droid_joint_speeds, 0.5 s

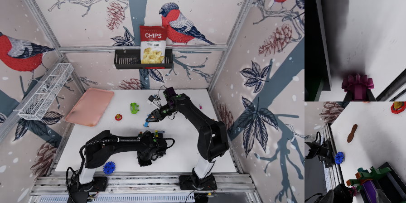R joints 21 99 85 -57 -54 -18, 293 -41 222, -13 83 -55, 70 -32 -64, 47. L joints -69 118 82 -69 -1 8, 114 12 30, -7 26 -96, -98 -21 1, 18. Camera -127 -58 881, 64 0 -77, -1 -100 -1

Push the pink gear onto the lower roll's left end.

[0.00, 0.00, 0.00, 0.00, 0.00, 0.00, 0.51, 0.08, -0.45, 0.06, -0.24, 0.19, -0.07, 1.00]
